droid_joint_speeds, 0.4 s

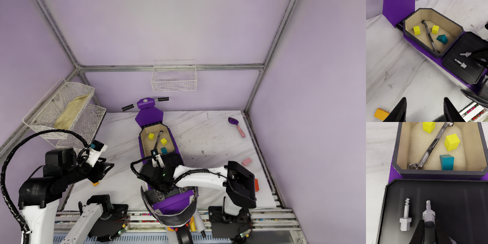R joints 76 93 68 -37 33 45, 174 43 140, 62 24 -75, 39 -92 2, 14. L joints 5 35 66 -81 23 25, 136 246 273, 64 -35 -69, -48 -88 -1, 41. Camera -142 -89 869, 65 2 -76, 2 -100 -1

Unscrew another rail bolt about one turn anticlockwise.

[0.00, 0.01, 0.01, 0.00, 0.01, 0.00, 0.68, 0.00, 0.00, 0.00, 0.00, 0.00, 0.00, 0.54]
